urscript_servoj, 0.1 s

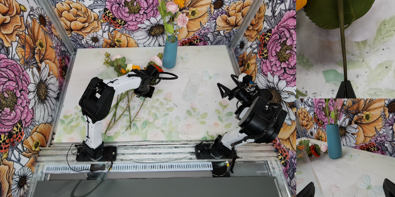R joints -41 88 20 66 -73 0, 318 -369 185, 85 53 0, 53 -85 -1, 94. L joints -39 115 81 -45 -4 -18, 329 48 43, 20 -8 -98, -37 -93 0, 4. Camera -160 22 888, 48 1 -88, -1 -100 -2
servoj([-0.7136, 1.5299, 0.3523, 1.1595, -1.2667, -0.0035]) # right
rq_move(1) # right
servoj([-0.6791, 2.0010, 1.4115, -0.7790, -0.0634, -0.3108]) # left
rq_move(246) # left

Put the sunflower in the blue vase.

servoj([-0.6825, 1.9514, 1.4219, -0.8079, -0.0670, -0.3044]) # left
rq_move(255) # left
